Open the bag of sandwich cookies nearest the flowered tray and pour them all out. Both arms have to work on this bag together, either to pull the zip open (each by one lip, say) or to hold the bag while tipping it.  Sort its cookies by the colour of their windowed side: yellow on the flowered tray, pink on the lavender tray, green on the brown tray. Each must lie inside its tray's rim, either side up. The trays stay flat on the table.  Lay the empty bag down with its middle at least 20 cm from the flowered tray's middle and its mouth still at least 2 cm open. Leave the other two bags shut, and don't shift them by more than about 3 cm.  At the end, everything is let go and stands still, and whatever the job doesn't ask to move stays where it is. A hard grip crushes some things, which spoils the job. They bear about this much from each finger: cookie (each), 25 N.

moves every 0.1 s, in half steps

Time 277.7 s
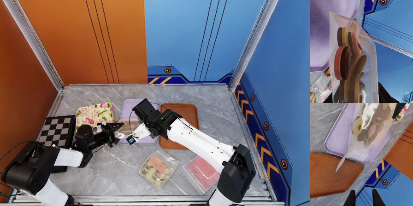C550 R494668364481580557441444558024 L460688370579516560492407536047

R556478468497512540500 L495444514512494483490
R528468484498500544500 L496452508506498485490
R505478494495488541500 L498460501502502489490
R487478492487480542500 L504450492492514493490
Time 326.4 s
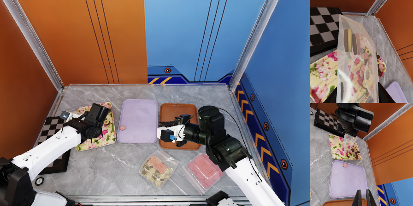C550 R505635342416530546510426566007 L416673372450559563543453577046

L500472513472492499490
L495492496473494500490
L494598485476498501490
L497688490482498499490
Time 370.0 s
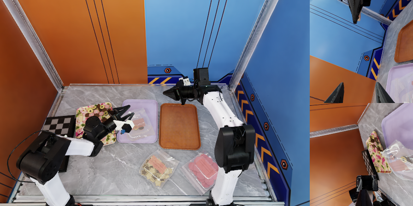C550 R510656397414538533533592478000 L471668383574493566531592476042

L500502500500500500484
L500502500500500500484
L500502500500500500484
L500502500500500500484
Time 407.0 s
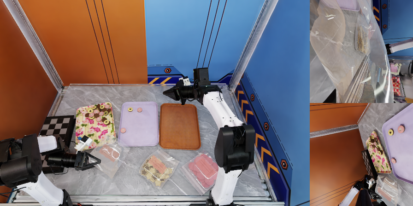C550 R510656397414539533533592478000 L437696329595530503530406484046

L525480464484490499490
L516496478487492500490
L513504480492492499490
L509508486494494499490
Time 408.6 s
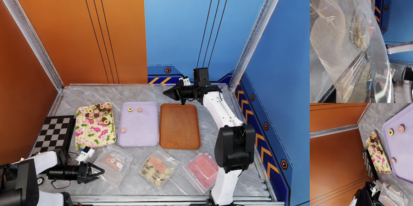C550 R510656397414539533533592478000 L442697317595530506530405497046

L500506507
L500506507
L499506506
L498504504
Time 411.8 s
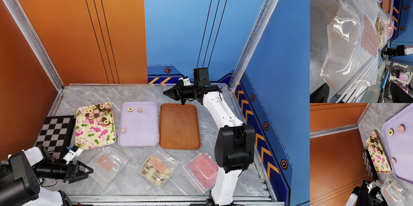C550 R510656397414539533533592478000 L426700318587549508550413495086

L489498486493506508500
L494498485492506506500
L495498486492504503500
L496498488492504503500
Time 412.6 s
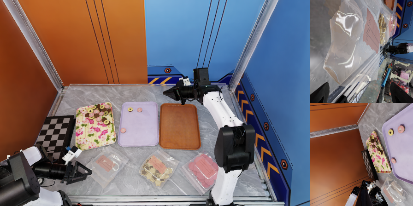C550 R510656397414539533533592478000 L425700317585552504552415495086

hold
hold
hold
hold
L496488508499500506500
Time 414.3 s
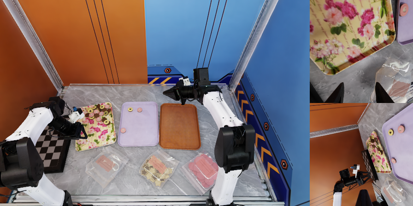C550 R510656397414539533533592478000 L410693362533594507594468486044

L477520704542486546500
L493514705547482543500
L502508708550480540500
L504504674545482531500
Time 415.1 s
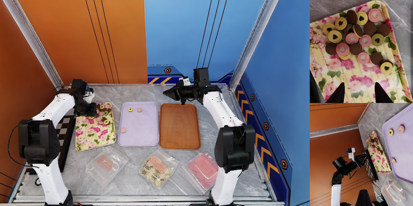C550 R510656397414539533533592478000 L412695397506595531599497490043

L495500541515496504500
L497500540515496504500
L497500540514498502500
L499500536512498503500
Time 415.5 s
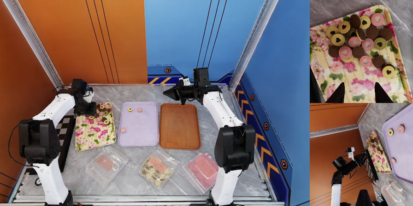C550 R510656397414539533533592478000 L412696399504594533600499491043

L499500528511500502500
L500496520508500501500
L500494510
L501496504
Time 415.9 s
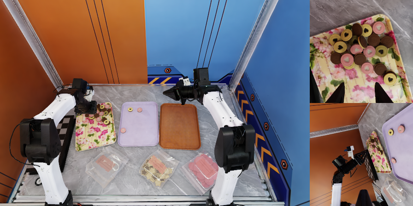C550 R510656397414539533533592478000 L411696402503593537600500492043

L500498500
hold
hold
L494512505494500499500
L486524511490498500500
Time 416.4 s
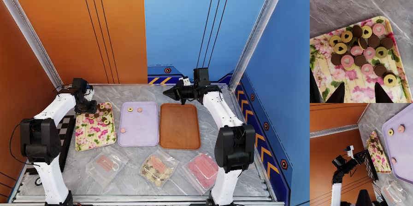C550 R510656397414539533533592478000 L411695404503592538600500492043

L473550520481496502500
L462572519471496501500
L457572512468496501500
L461562501471496501500
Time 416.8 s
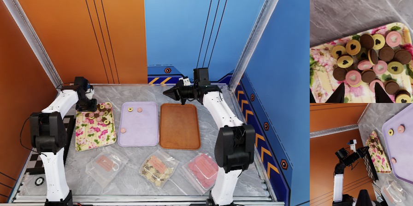C550 R510656397414539533533592478000 L407705411502595530600499495043

L479536486478500501500
L493516480486502501500
L497506480490504500500
L497506482493504500500
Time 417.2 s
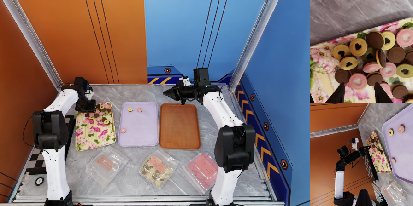C550 R510656397414539533533592478000 L405707411502597525600499496043

L498504484493502500500
L498504484493502500500
L498504487494502499500
L498502491
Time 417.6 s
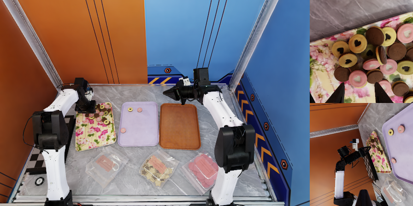C550 R510656397414539533533592478000 L405708409502597523600500495043

L499502496
hold
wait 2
L496512498
L492524496
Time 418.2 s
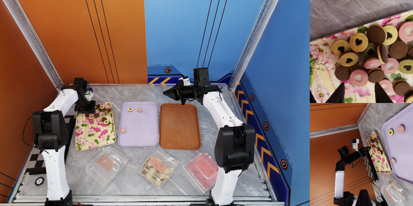C550 R510656397414539533533592478000 L404708409502597522600500495043

L493534498
L497536500
L500526507
L503524508
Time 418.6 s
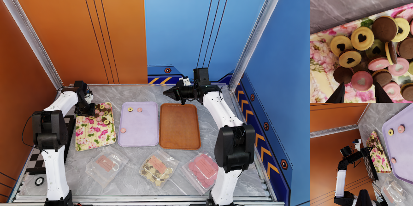C550 R510656397414539533533592478000 L403712407501598521600500495043

L503518508
L504516505
L504512505500500500495
L502512503500500500495
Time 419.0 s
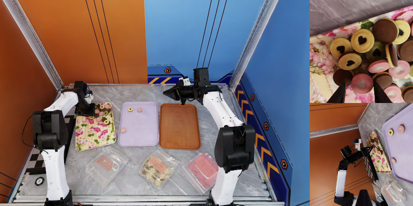C550 R510656397414539533533592478000 L403713408501597522600500495039

L502512503500500500495
L502512503500500500495
L504512502500500500495
L503510500500500500495
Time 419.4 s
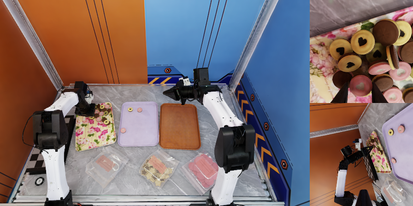C550 R510656397414539533533592478000 L403713408501597523600500495033

L503508500500500500495
L502504499
hold
hold
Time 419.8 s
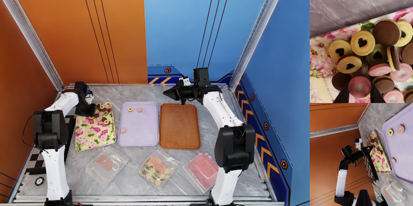C550 R510656397414539533533592478000 L403714409501597523600500495029

hold
L500494497
L500486497
L500468497
L500450497
L500450500
L501456504
L501468502
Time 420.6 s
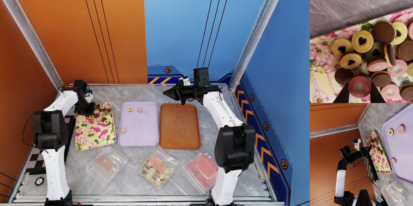C550 R510656397414539533533592478000 L403711408501598521600500495029

L500472500
L500472503
L499472506
L499474506
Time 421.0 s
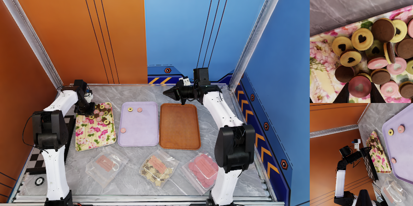C550 R510656397414539533533592478000 L403710408501598521600500495029

L499478506
L500484503
L500486503
L500486503
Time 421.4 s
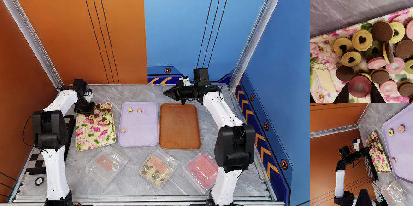C550 R510656397414539533533592478000 L403709408501598521600500495029

L500488503
L500488503
L500490503
L501492502
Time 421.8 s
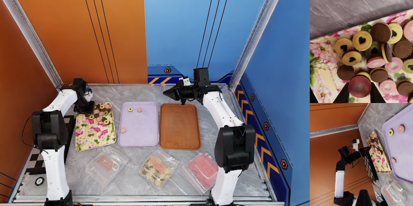C550 R510656397414539533533592478000 L403708408501598522600500495029

hold
hold
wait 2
L518502497500504500500
L535502494500508500500
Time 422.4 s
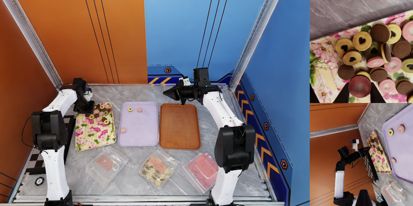C550 R510656397414539533533592478000 L404707408501597523600500495029

L578502484500520500500
L618506475498530501500
L649514466497538500500
L659518466497542500500
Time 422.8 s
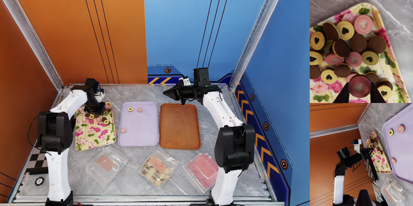C550 R510656397414539533533592478000 L423706405505597522598500479029

L661522465498544501500
L661522465500546500500
L645534467499538498500
L629546472497530500500
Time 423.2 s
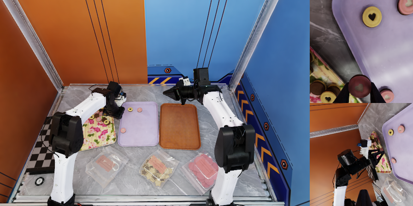C550 R510656397414539533533592478000 L450706400510597522590500457029

L588562482497518500500
L560578490496508501500
L526580501493500500500
L507578500491496502500
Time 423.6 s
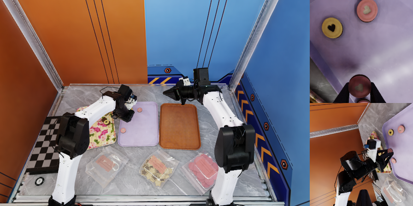C550 R510656397414539533533592478000 L460709399512597523587500450029

L499566496491496502500
L500556493492498503500
L498554491492498503509
L497554490492498503509
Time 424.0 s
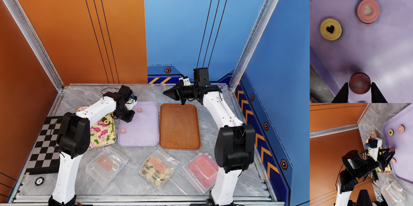C550 R510656397414539533533592478000 L461710399513596523587500451035

L496554491490498503506
L496552491490498503500
L497544492492498503500
L500532493494500502500
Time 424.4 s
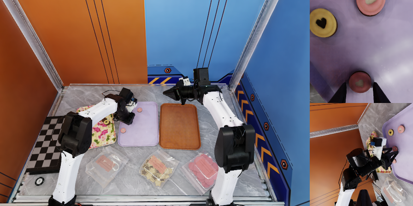C550 R510656397414539533533592478000 L460716398511597520587500451038

L499514496
L500506500
L500506500
L500506500
L500506500
L500504500
L502504499
L502504499
L502504499
L500504500
L500504500
L500504500
L500504500
L497494500
L496482501
L471462504500496500500
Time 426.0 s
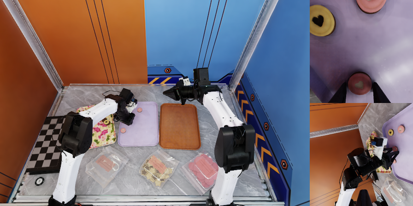C550 R510656397414539533533592478000 L460716398511597520587500451038

L444442509500494500500
L395438516500478500500
L357436526503466500500
L334440528504452502500
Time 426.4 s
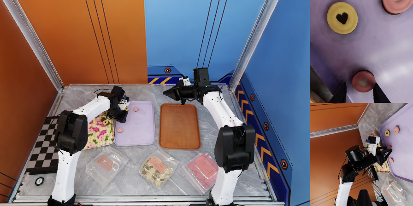C550 R510656397414539533533592478000 L447716402511598518592497461038

L320444526505442504500
L321448524506436505500
L313456520504432509500
L307462519503432510500
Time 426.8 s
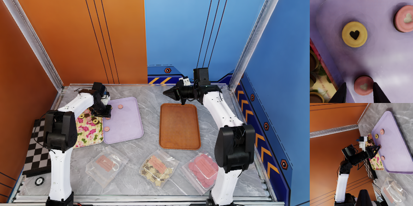C550 R510656397414539533533592478000 L424714407509597522599493488038

L303466517500430513500
L333470510498442514500
L352484498494450519500
L416484488494470512500
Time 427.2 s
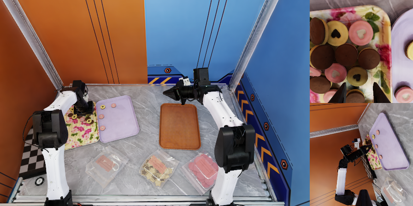C550 R510656397414539533533592478000 L398714410499598522598497517038

L470472493499486508500
L501460502504496505500
L498464501504496505500
L496464501504496505500
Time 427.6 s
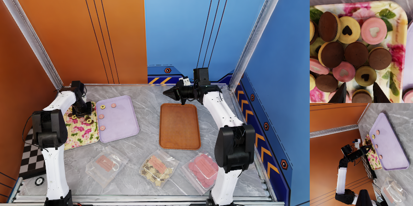C550 R510656397414539533533592478000 L397714409498598520598498520038

L493464500504496505500
L496466501504498505500
L497472500
L498474501
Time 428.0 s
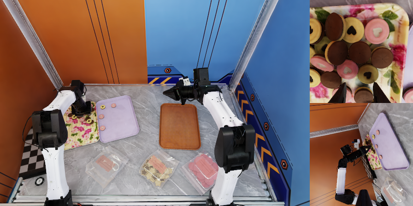C550 R510656397414539533533592478000 L396713409496598519598500521038

L500476503
L501476504
L501478504506500501500
L501484504
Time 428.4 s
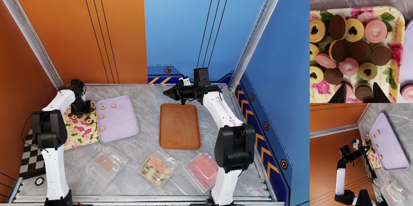C550 R510656397414539533533592478000 L396710409495598521598500521038

L501494504
L500502503
L500506500
L500506500
L500506500
L500506500
L500506500
L500506500
L500506500
L500506500
L500506500
L500506500
L499506498
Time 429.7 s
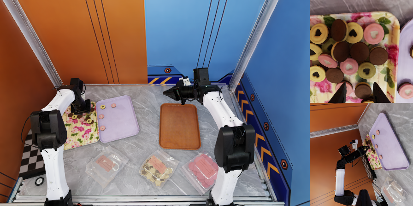C550 R510656397414539533533592478000 L396709409495597522598500521038

L499506498
L499488498
L499468498
L506460498
L513456498
L536460491500514497500
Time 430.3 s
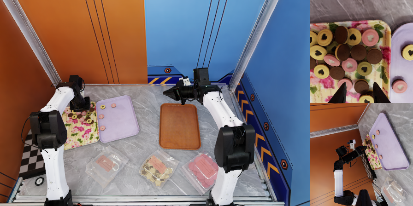C550 R510656397414539533533592478000 L397704411495597524598500521038

L556458488504526495500
L583466488514556489540
L605470487525582484540
L615478494533598478532
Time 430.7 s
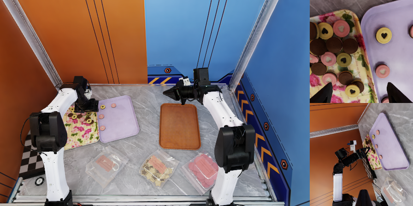C550 R510656397414539533533592478000 L408703407505596526600496497080

L622480509541606475511
L622484517545608474506
L625484514545610474500
L629480509547612473500
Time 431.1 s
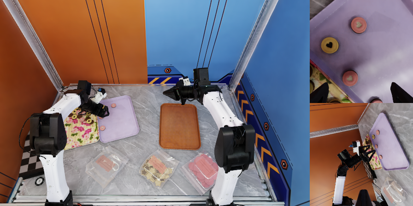C550 R510656397414539533533592478000 L425704408530590532586489450088

L629476506546614471500
L633490501543612471500
L635506497537608473500
L628524502528584477500
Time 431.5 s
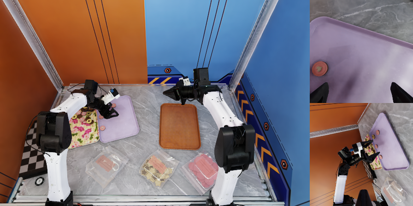C550 R510656397414539533533592478000 L443703410554580526550495413088

L618530502518560481500
L592526499509536486500
L566518505508520487500
L537508510506512488500
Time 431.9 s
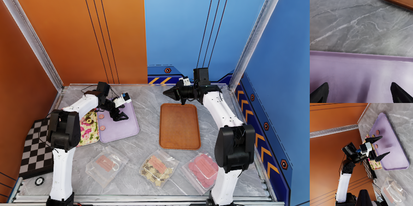C550 R510656397414539533533592478000 L457707409561577519532498405088

L522502509504508489500
L510502507500506490500
L508504504500506490500
L508504501498506491500
